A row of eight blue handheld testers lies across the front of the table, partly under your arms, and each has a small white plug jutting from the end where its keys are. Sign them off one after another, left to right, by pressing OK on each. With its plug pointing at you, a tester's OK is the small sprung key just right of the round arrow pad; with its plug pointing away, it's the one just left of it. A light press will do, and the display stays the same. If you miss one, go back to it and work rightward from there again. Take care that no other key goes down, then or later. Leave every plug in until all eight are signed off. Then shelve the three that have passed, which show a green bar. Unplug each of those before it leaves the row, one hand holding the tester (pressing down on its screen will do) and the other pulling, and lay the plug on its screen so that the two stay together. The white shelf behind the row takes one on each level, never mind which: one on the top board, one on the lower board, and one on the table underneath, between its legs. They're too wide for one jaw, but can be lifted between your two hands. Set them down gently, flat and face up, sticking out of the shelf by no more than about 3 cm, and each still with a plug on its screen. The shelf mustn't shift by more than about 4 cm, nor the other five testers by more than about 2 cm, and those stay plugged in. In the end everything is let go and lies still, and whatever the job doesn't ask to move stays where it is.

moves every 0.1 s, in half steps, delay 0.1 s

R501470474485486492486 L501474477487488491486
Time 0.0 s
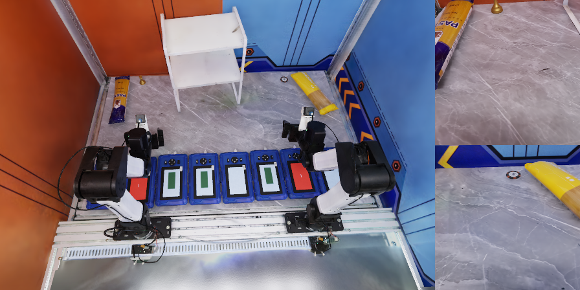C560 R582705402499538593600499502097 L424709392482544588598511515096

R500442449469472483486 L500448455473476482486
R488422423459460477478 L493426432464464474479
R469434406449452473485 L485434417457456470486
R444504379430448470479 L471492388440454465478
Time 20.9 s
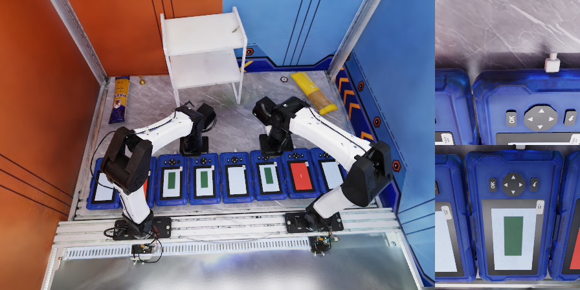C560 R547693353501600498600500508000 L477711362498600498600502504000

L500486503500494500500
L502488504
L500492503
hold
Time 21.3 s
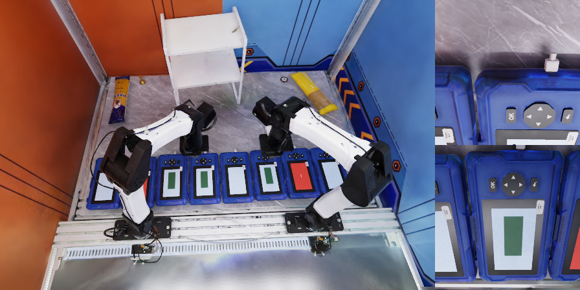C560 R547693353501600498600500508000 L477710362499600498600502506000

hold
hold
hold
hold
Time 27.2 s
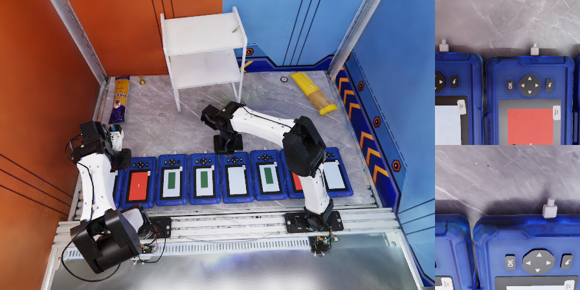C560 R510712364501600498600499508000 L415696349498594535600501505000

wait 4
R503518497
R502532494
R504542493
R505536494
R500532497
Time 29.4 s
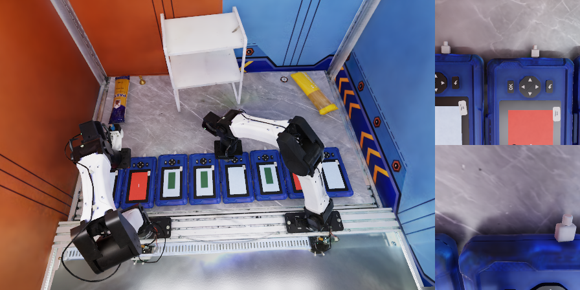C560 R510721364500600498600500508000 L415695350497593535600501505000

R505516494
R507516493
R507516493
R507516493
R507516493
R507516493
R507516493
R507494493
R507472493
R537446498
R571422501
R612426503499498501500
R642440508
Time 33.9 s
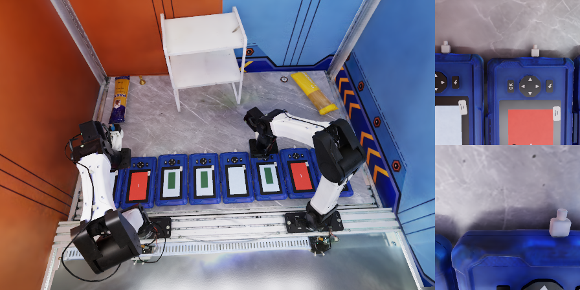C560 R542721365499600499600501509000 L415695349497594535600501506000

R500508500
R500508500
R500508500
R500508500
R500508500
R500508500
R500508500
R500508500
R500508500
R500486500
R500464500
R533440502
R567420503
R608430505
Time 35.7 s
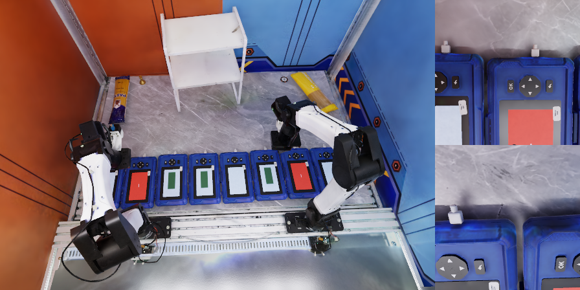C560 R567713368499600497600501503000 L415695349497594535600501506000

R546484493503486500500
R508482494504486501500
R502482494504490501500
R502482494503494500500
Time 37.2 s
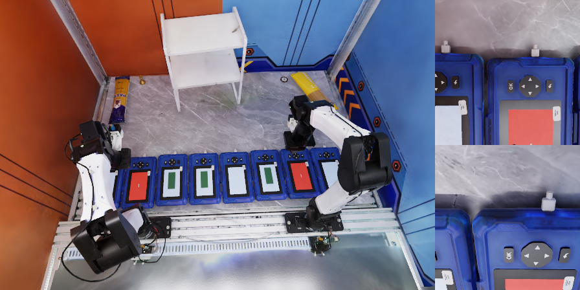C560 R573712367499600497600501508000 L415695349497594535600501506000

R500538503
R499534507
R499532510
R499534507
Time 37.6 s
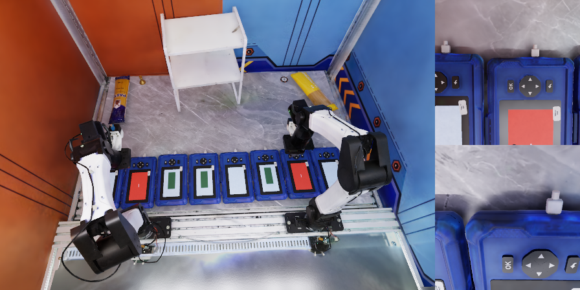C560 R573716366499600498600501508000 L415695349497594535600501506000

R500532506
R500532506
R500530506
R500530506
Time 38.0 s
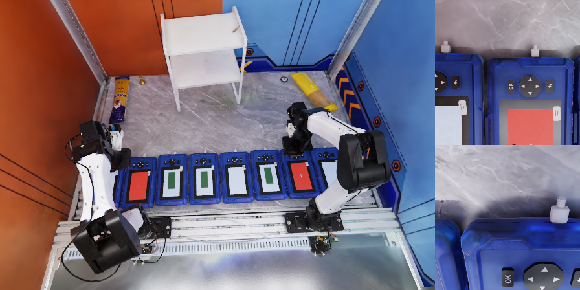C560 R573719366499600498600501508000 L415695349497594535600501506000

R502526504
R500520503
R500516503
R501514501
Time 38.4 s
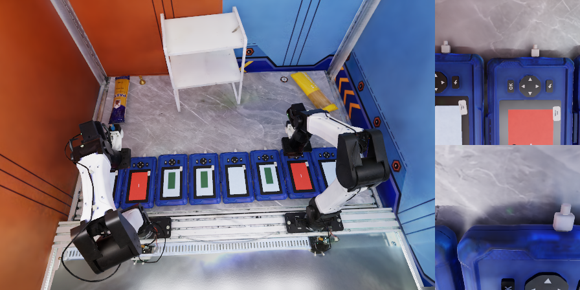C560 R573721367499600498600501508000 L415695349497594535600501506000

R501514501
R501514501
R501512499
R501508499
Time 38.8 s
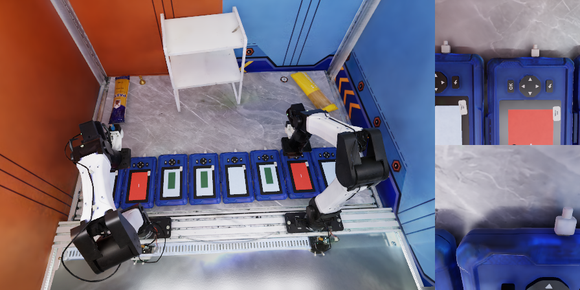C560 R573722367499600498600501508000 L415695349497594535600501506000

R501508499
R501506499
R501506499
R503506497
R503506497
R503506497
R503506497
R503506497
R503506497
R503484497
R503462497
R530440502
R558418506
R593424513504502501500
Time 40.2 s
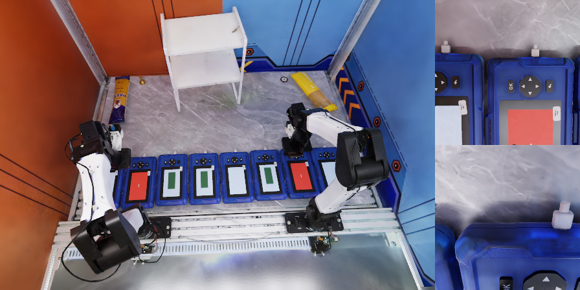C560 R576719367499600495600501507000 L415695349497594535600501506000

R613440512507498501500
R619458507506494500500
R620466510504490501500
R579466514506488500500
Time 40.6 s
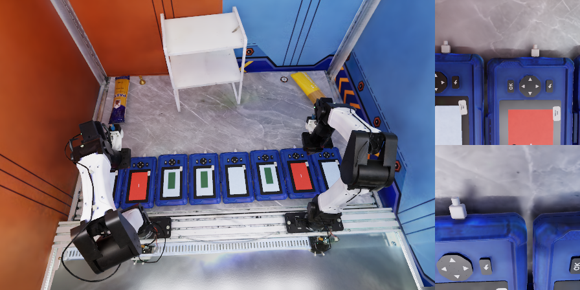C560 R596715368498600496600502501000 L415695349497594535600501506000

R539472513506486500500
R505476507504486501500
R496476507503490503500
R496476507503494503500
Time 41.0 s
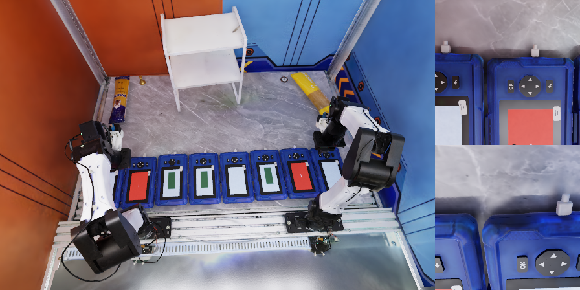C560 R601714369500600497600500505000 L415695349497594535600501506000

R496476507
R496480507
R496486504
R496490502
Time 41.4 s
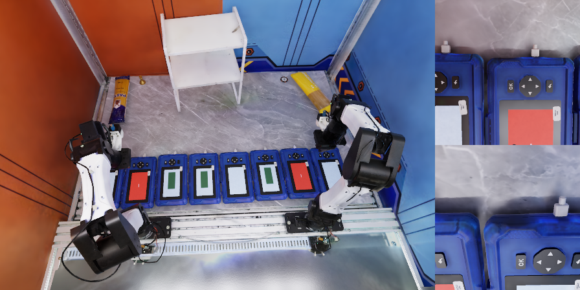C560 R601712369499600497600501507000 L415695349497594535600501506000

R496492502
R497494503
R500496503
R500496503
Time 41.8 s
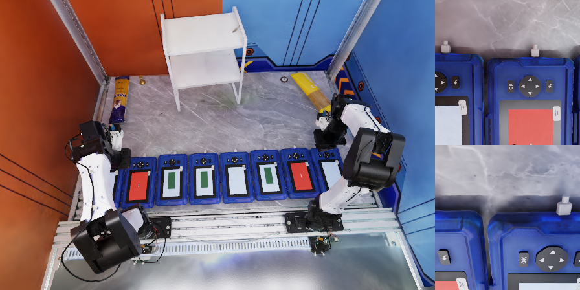C560 R601712369498600497600502507000 L415695349497594535600501506000

R500496503
R500496503
hold
hold
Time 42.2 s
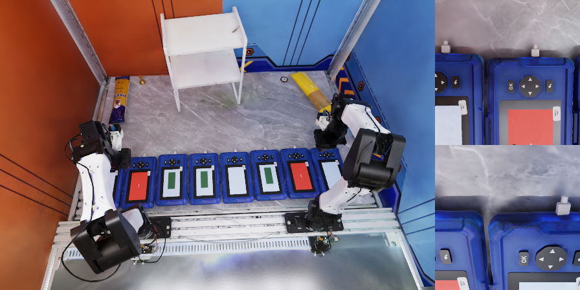C560 R601711369499600498600502507000 L415695349497594535600501506000

hold
R510516498501498499500
R518530495
R522542493
R522544487
R518542492
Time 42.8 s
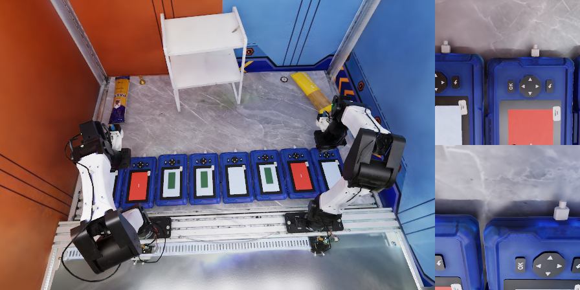C560 R602714369499600499600501508000 L415695349497594535600501506000

R511540494
R508542494
R506542490494498500500
R506544490493498502500
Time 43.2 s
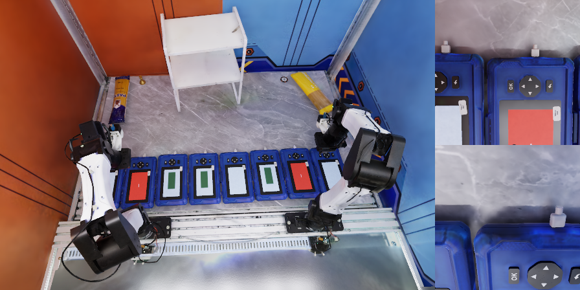C560 R603716370499600501600500509000 L415695349497594535600501506000

R506544487492500501500
R506544487492500501500
R505538486493500502500
R505532486493500502500
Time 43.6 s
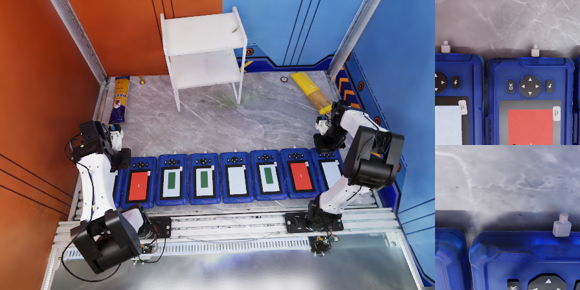C560 R603719370499600501600500509000 L415695349497594535600501506000

R505526486493502502500
R503526484492502501500
R503526484492502501500
R503526484492502501500
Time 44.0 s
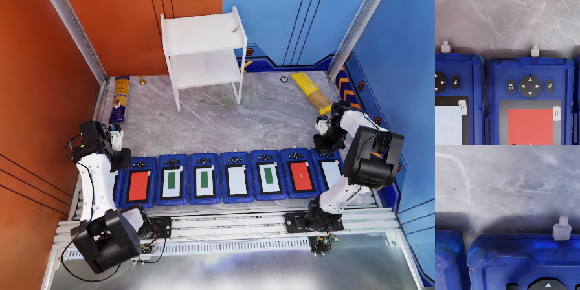C560 R604720370499600501600500510000 L415695349497594535600501506000

R502522486493502502500
R504512490
R504506493
R502506494
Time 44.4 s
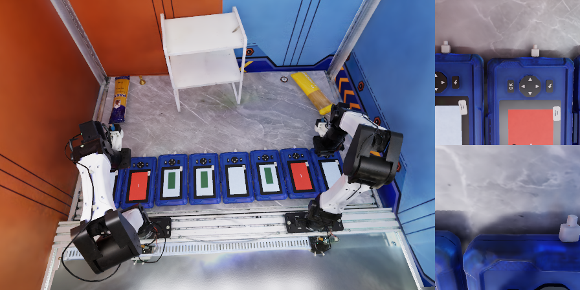C560 R603722369498600500600502509000 L415695349497594535600501506000

R501506493
R501506493
R501506493
R501506493
R501506493
R501506493
R501506493
R501506493
R501484493 L541506515489500501514
R501462493 L581512529477500499507
R501438493 L610516541470498498507
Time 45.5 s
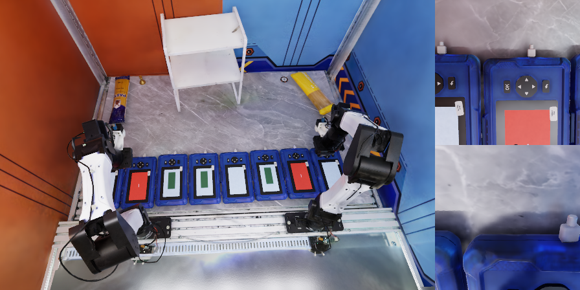C560 R603721369498600499600502509000 L422696352499595531600501499009

R501414496 L607518542466486499500
R473394495507486501500 L602518539466478502507
R444382485516474506500 L603518538466476502505
R404408466518464510500 L603518535465476504508
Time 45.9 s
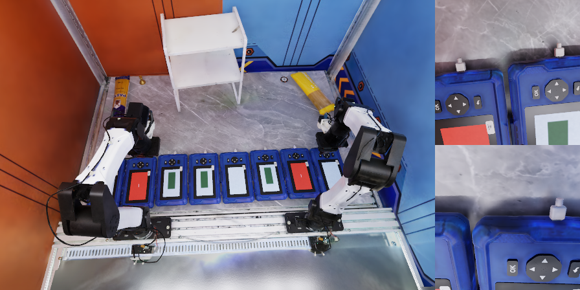C560 R602711368498600499599502512000 L442699361502599514600499496013

R376436459519458514500 L604518533465478504505
R360468453517456517500 L605520532463482505507
R357486448515460519500 L608520529462484504505
R360486456517464520500 L611522523459486501508
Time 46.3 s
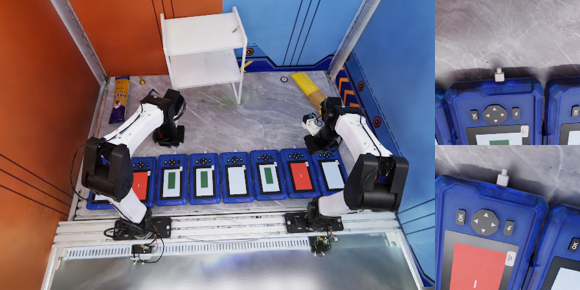C560 R582705360492600505593505537000 L462701371500600500600500500022

R360482465521466521500 L609524519456486501505
R361480470524468521500 L604538512455488503507
R359482472523470523500 L600550505452490503505
R359482472524472524500 L559554488461490505500
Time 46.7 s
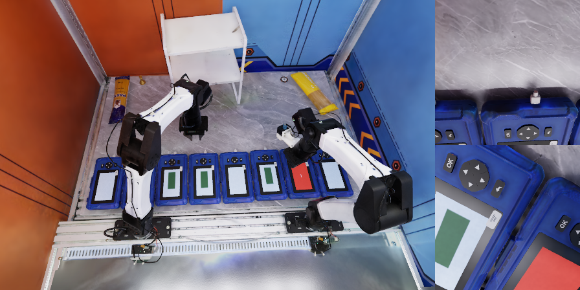C560 R561706351484598509580508559000 L482706380502599485600498502031

R360480475523474526500 L520552472471492506500
R358478473524474527500 L491536462478492507500
R357476478524474527500 L487530470483494507500
R357478478524474527500 L489524479488496505500
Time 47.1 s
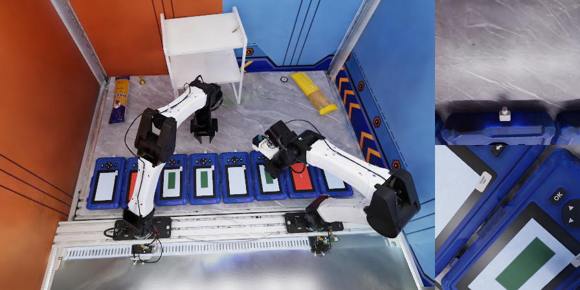C560 R540706343473596511565509575000 L486712378502597477600499504031

R356480479524472527500 L489520482489496506500
R353480479523472526500 L490518484490496505500
R348474478524472527500 L489518482489496506500
R342466480524470530500 L489518482489496506500
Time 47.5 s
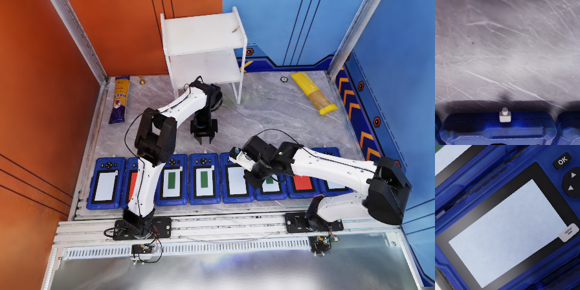C560 R521710335467594511548507587000 L486713378502597477600498504031

R333454483528470535500 L489516482489496506500
R329450482526468537500 L489516482490498505500
R329452476526466537500 L491514486490498505500
R372472488520476531500 L494508489495500503500
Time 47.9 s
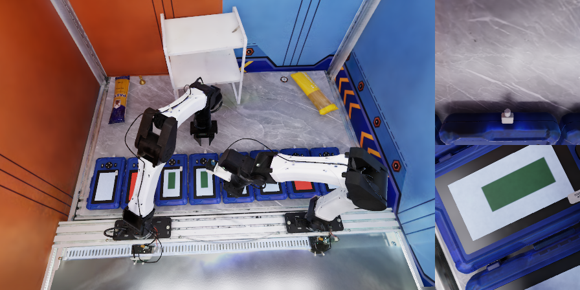C560 R500711329458590511531503595000 L485715377501597474600500505031

R415490500516486527500 L497502495
R450498509511496521500 L499496499
R464506508508498518500 L499496499
R471504506507498514500 L500496500
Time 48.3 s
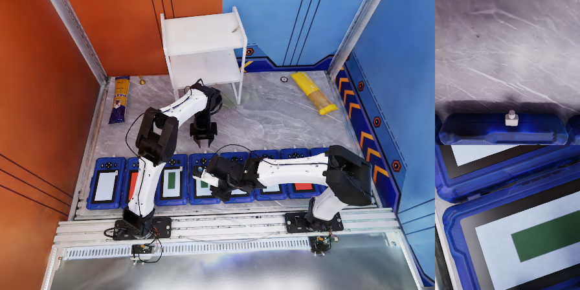C560 R493715329452587512525500597000 L485715376500596472600501505031

R472500505507498514500 L500496500
R472486505505498515500 L500496500
R472478505505498515500 L500496500
R473476503505498512500 L500496500
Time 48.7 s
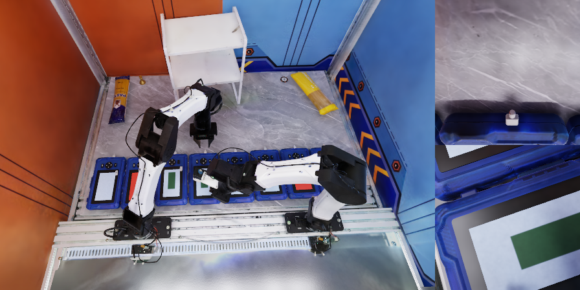C560 R493718329451586513525500597000 L485716376500596472600501505031

R473474503505498512500 L500494503
R476476503504498511500 L500494503
R476476503504500511500 L500494503
R479478503505500510500 L501496501
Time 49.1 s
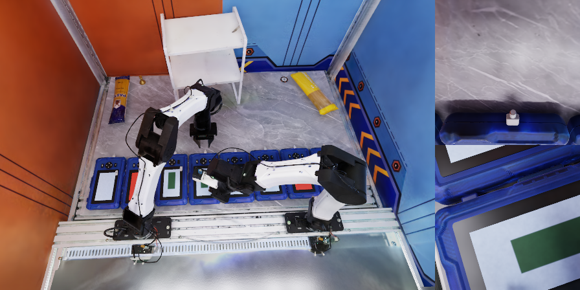C560 R492717329450585513525500597000 L485716376500596472600501505031

R482480503503500508500 L500496503
R486482501502500507500 L500496503
R489484501 L500496503
R490486499 L501496501
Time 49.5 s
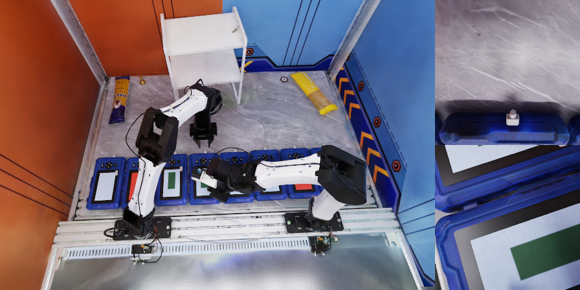C560 R491716330448584514525499597000 L485716376500596472600501505031

R493490499 L501496501
R496492499 L501496501
R500496500 L500496503
L501496501
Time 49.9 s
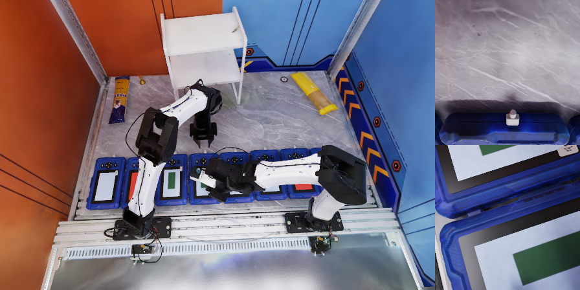C560 R489715329447584514524499597000 L485715376500596472600501505031

L501496501
L501496501
hold
hold
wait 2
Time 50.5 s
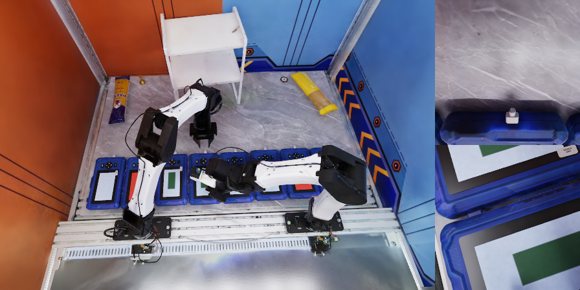C560 R489715329447583514524499597000 L485715376500596473600501505031

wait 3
R499520504 L500526503
R496540510501504499500 L500552503
R496546510 L500562497
R505556507 L501562496
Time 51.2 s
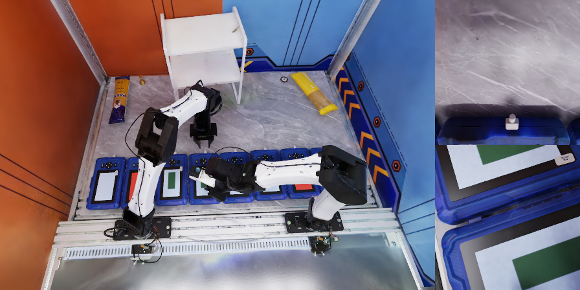C560 R487715330444582515525499597000 L485718375500596473600501505031

R517556502498502490500 L503550497
R521548500496500489500 L504540501
R523546499495500488500 L501532501499500501493
R527550497495500485500 L500526500499500501493
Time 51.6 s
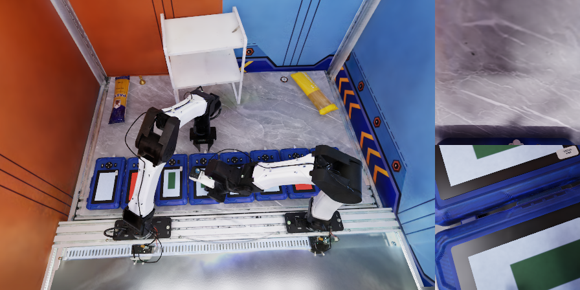C560 R488718330445582515526499597000 L485722376501596474600500505029

R527548494495500485500 L500526497496500502495
R525546493496500486500 L498524496
R524542494495500488500 L497524495496500502475
R522542496495500488500 L497524495496500502476
